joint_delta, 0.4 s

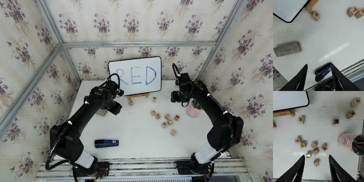R joints 10 96 89 -63 3 10, 369 -234 193, 36 4 -93, 2 -100 -3, 55. L joints -23 89 82 -67 3 12, 301 173 186, 24 -14 -96, -56 -83 -2, 56. Camera -133 50 875, 65 -2 -76, -2 -100 1

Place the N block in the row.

R507514531424512516499 L499500507474510507499
